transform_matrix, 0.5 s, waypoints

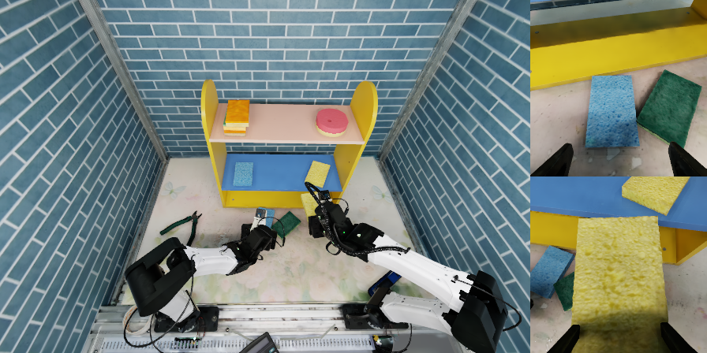R 282 -138 169, 72 12 -69, 16 -99 0, 62. L 291 61 78, 79 -22 -57, -26 -97 2, 86. Camera -118 59 894, 63 -1 -77, -1 -100 0
right matrix: 0.679 0.161 0.716 0.282 0.111 -0.987 0.116 -0.138 0.726 0.001 -0.688 0.169; gripper: 0.062
left matrix: 0.555 -0.258 0.791 0.291 -0.130 -0.966 -0.224 0.061 0.822 0.021 -0.570 0.078; gripper: 0.086

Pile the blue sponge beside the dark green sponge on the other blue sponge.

right matrix: 0.661 0.015 0.750 0.329 0.001 -1.000 0.019 -0.145 0.751 -0.012 -0.661 0.193; gripper: 0.040
left matrix: 0.532 -0.244 0.811 0.309 -0.107 -0.969 -0.222 0.058 0.840 0.031 -0.542 0.046; gripper: 0.085
